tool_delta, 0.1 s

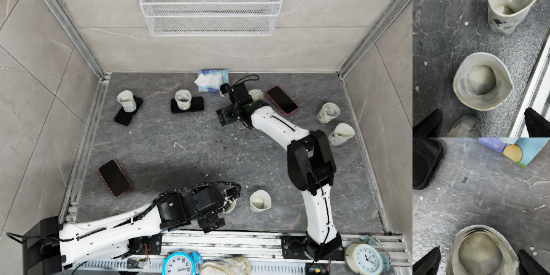R 79 805 486, -25 84 49, 89 0 45, 79. L 15 748 96, 44 88 17, 36 0 -93, 91. Camera 842, -2 91 42, 100 2 0

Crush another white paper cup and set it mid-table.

R510500485500501500501 L509500509500502499501
